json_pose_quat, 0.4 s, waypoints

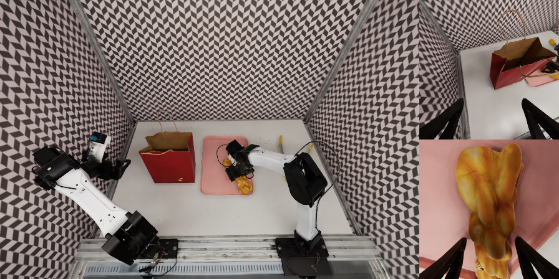R 325 -74 23, 14 6 -99, 41 -91 1, 81. L 238 405 320, 76 -26 -60, -32 -95 2, 93. Camera -131 62 879, 63 1 -78, -1 -100 -1
{"right": {"position": [0.325, -0.074, 0.023], "rotation": [0.013, -0.974, -0.211, -0.076], "gripper": 0.081}, "left": {"position": [0.238, 0.405, 0.320], "rotation": [0.080, 0.882, -0.140, 0.442], "gripper": 0.093}}

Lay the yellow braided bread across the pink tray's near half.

{"right": {"position": [0.326, -0.075, 0.019], "rotation": [0.013, -0.974, -0.210, -0.079], "gripper": 0.080}, "left": {"rotation": [0.080, 0.882, -0.140, 0.443], "gripper": 0.094}}
